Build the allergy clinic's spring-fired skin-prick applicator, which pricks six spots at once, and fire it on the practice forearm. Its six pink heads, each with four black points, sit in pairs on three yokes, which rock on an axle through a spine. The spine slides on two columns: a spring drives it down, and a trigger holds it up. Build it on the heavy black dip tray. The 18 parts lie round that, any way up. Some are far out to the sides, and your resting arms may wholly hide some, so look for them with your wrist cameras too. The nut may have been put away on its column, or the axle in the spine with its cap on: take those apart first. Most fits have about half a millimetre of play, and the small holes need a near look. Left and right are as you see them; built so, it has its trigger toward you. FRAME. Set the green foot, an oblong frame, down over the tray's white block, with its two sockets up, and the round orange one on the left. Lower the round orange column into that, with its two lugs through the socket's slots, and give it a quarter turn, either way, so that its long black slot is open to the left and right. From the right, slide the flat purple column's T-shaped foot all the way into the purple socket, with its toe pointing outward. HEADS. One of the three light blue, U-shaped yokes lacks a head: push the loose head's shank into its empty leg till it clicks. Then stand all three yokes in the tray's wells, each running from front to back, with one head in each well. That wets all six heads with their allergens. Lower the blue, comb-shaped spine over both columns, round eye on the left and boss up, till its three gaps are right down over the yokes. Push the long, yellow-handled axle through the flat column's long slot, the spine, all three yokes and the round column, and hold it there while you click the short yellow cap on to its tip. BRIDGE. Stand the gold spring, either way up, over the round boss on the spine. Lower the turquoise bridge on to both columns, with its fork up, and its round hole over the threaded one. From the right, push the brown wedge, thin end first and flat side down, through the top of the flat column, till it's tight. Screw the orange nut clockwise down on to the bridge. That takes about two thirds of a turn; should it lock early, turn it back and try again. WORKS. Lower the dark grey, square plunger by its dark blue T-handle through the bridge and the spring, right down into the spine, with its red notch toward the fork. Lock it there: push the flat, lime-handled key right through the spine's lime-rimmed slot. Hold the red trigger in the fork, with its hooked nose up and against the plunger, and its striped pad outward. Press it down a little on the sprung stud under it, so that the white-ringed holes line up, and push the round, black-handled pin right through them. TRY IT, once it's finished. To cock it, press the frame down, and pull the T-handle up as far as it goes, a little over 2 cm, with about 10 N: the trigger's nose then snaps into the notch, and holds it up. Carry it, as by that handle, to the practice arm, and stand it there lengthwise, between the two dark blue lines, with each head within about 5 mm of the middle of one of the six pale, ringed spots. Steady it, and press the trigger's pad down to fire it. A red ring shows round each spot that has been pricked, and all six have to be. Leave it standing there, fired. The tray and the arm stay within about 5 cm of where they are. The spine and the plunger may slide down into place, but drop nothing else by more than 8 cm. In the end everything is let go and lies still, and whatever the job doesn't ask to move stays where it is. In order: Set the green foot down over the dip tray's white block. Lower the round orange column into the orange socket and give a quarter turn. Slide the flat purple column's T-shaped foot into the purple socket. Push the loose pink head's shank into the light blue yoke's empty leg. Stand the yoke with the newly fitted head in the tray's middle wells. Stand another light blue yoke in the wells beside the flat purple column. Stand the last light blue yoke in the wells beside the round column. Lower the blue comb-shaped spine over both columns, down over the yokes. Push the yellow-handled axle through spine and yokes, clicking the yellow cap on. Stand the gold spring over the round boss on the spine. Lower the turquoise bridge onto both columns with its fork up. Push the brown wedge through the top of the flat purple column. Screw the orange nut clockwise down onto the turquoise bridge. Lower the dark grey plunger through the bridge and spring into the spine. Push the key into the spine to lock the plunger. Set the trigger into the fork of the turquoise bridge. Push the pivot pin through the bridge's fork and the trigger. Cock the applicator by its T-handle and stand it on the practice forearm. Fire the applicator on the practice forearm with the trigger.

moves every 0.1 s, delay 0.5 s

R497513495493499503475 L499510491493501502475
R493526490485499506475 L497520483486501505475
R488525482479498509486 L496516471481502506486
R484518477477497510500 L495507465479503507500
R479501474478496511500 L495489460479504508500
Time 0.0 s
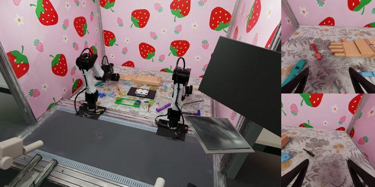C535 R589694551538525589592488464095 L441701601528546584595496470096

R475492474477495512500 L497479457478505508500
R471486471476495513500 L497474451476506509500
R470485467474495514500 L495475446475506510500
R469487463472496514500 L494477444474506511500
R469488461470496514500 L493477443474506511500
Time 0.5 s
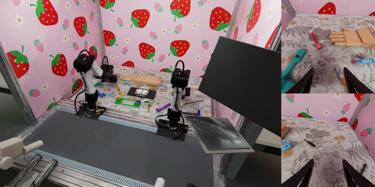C535 R586698545535544583594488467071 L439703592526562574595497470071

R469486461471496513500 L492477447476505511500
R471484461472497512500 L492476449478505511500
R472483462474498510500 L493476454480504510500
R473482463475498509500 L494475459483503509500
R476484467477498508500 L496478470488502507500
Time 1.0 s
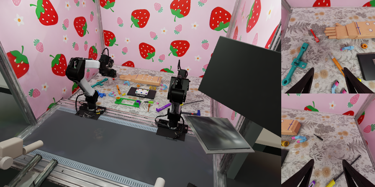C535 R577685538524565573597492475071 L440686579525577558593498463071

R479484470479499507500 L498482479491502505500
R485488477484500505500 L496491486493500504500
R489491484489500503500 L496497491495499503500
R493494489493500502500 L496500493497499502500
R494492493496500501500 L497500495
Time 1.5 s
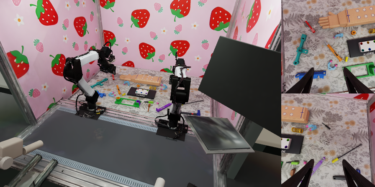C535 R568676530513582556598496482071 L441673567523587543590498457071

R495489497 L498499497
R496490498 L498499498
R498492498 L498498498
R500494497 L499498499
R500494498 L500497500
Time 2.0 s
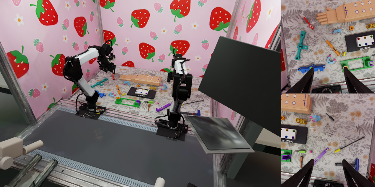C535 R563672525508590543599498484071 L440670563521590538590498455071

R500494499 L500498501
R500494499
R500495499
R500497499
hold
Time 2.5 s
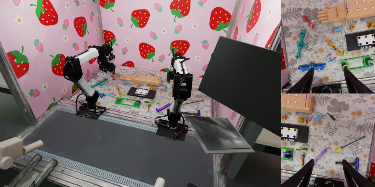C535 R562671525508590542599499485071 L440671562519591537590499456071

hold
hold
hold
R498500504502501500500 L502503498499497499495
R496501508505502499500 L503506496498494498495
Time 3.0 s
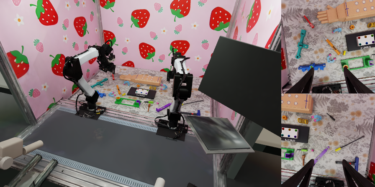C535 R562670525508590542599499484071 L440670562519591537590499456071

R484507511507500498500 L507517488496492497500
R474514513509499498500 L511527481494490497500
R466520510509497499500 L513535475493490498500
R466520510510497499500 L513534476494489498500
R471516511511498500500 L511529480496489498500
R470515511511498501500 L511528481497489499500
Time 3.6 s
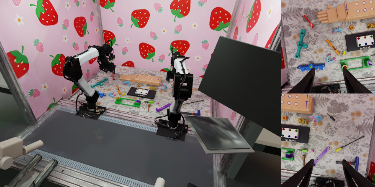C535 R561670526509590543599498484071 L441670562520591537591497458067

R469515511511497501500 L512528481498489499500
R466516511511496501500 L512530480498490500500
R465517510511495502500 L511530480498490500500
R465518510511495503500 L511530480498490500500
R466519510509496503500 L510530481498491501500
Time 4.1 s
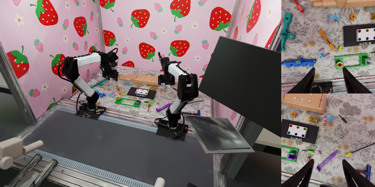C535 R545678528505586551600497495071 L447683550517594529593493465067

R465520509509495503500 L509531480499492502500
R465520508509495503500 L507530480499493503500
R470518507508496503500 L505527483500494503500
R474516506507497503500 L501523487500495503500
R479514506507498503500 L498519490500497504500
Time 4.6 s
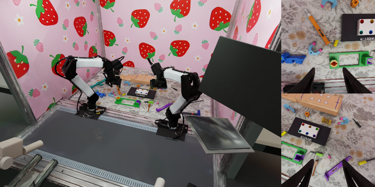C535 R529686529497581558600498507071 L453694540515595526595493470067

R482514504506497502500 L496517491500498504500
R486513503504498502500 L495515492500499505500
R491509504504499502500 L493513495501499504500
R494509502503500501500 L492510498501499504500
R497510500502500500500 L492508500501498504500
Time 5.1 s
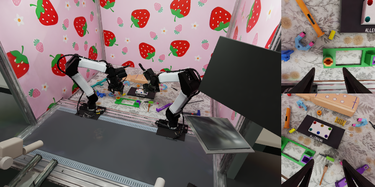C535 R516693529490578562599500516071 L457702533513596524596495471067

R497512498500499499500 L492507500501499503500
R499513498 L492507500501499503500
R499513497500499498500 L492507500501499503500
R498514497 L493505500500499503500
R500512497 L496503500
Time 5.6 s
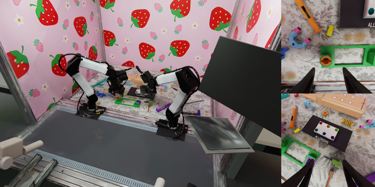C535 R511695530487576564598501519071 L457704531511596524596496471067

R502509499 L497502500
R503506500 L497502500
R503505500 L498501500
R503506500
R503506500
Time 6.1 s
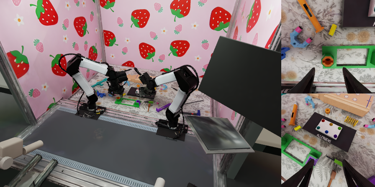C535 R509699529486577563598500522071 L456706531510596525596498472067

R503505500
R502503500
hold
hold
hold
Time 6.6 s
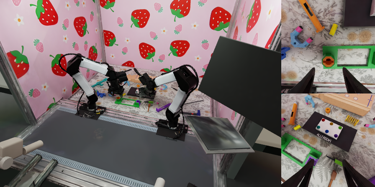C535 R509699528487576563598499521071 L456706531509597525596498472067

L504501502501500498500
L508502504501501497500
L508508506501501497500
L508514507501501497500
L506512506
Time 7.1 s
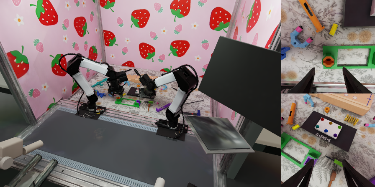C535 R510700529487576564598499521071 L456706531509597525596498472067

L505511505
L504509504501500498500
L502511503
L501510503
L500508503500500500500
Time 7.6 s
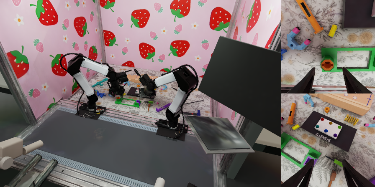C535 R510700529487576564598499521071 L456709532509596525596498472067

L499507503
L498508502499500501500
L497508501
L499506501
L500503501
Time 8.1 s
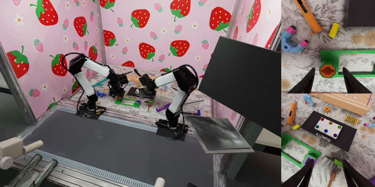C535 R510700529487576564598499521071 L457713532509596525596498472067

L501502501
L501502501
hold
hold
hold
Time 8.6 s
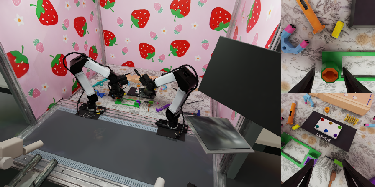C535 R510700529487576564598499521071 L456715533507597525596500473067

hold
L501501499499500500460
L500500499499500500460
L500500499500500500460
L500500499500500500465
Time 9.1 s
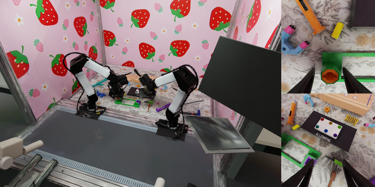C535 R510700529487576564598499521071 L456715533508597525596499473067

L500500499500500500465
L500500499500500500465
hold
hold
hold
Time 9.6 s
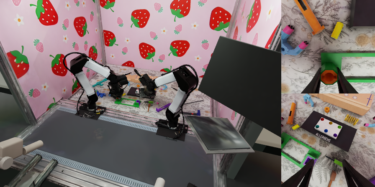C535 R510700528487576564598499521071 L456715533508597525596499472036

hold
L495497498499500502490
L491495497498500504490
L493486497498501504490
L494477497498503504490
L498468506499505502490
L504464515501507499490
L507466528502506496490
L508470535502505496490
L508476534502504496490
L512481536502503497490
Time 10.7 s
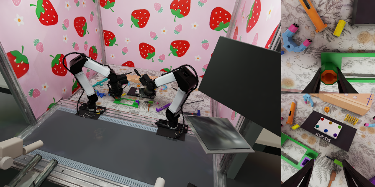C535 R510700528487576564598499521071 L454712532504597523596502471036

L515487539502503497490
L516489543503501497490
L523492544503499496490
L530495545503498496490
L530496538503499496490
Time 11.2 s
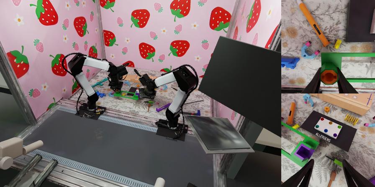C535 R510700528487576564598499521071 L455702544507597524595500470036

L536496530503499496490
L542494523503499496490
L538493518503499496490
L541491511503499496490
L539489507503499497490
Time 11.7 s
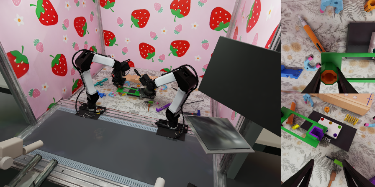C535 R510700528487576564598499521071 L460704559504597522596502474036

L535489506503499497490
L531491506503499497490
L524494505503499497490
L524494505504499497490
L518493506504499497490
